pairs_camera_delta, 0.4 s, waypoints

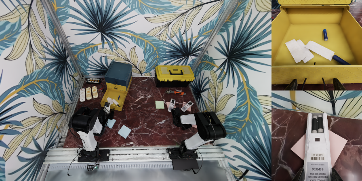R 441 270 932, 77 23 60, 22 78 -58, 40. L -211 153 951, 18 -47 87, 97 20 -9, 52. Camera 901, 5 -60 -80

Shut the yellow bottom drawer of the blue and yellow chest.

R: position x=+0 y=+5 z=-1 rotation rx=-0.2 ry=+0.3 rz=-0.7 grip=-40 | L: position x=-3 y=+3 z=+4 rotation rx=-0.7 ry=-0.8 rz=-0.4
